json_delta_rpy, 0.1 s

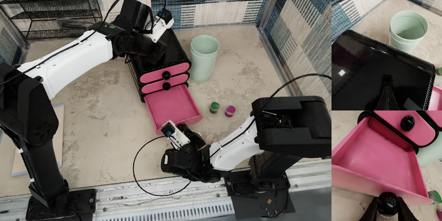R 192 -91 37, 93 7 -37, 28 -79 54, 30. L 412 -48 201, 46 -57 -69, -79 -61 -2, 0. Camera -123 0 714, 51 -6 -86, -12 -99 0

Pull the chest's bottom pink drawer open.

{"right": {"position": {"x": -0.7, "y": 0.6, "z": -0.2}, "rotation": {"roll": 0.2, "pitch": 0.2, "yaw": 0.0}, "grip": 0.48}}
